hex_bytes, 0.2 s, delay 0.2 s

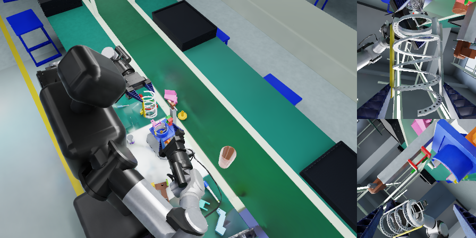R -52 964 538, -24 26 93, -58 73 -36, 102. L -140 853 656, 64 19 -74, 69 27 67, 72. Camera 1228, 0 84 53, 100 0 0

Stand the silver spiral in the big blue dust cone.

8018098028008008000138A07699157D78F38F171F
